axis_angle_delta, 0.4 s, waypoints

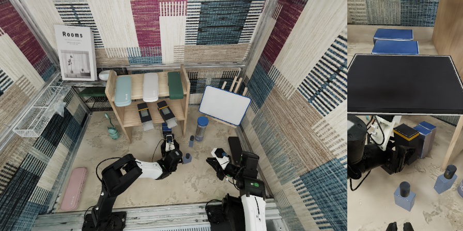R 196 -219 210, 62 67 -41, 74 -68 1, 7. L 377 -31 93, 97 1 -24, 1 -100 2, 61. Camera -83 -31 900, 64 -4 -77, -6 -100 0

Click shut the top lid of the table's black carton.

right gripper: 0.6
left position: 2.5 0.1 -2.1; rotation: 0.56 0.66 -0.50 1.8; gripper: 5.9
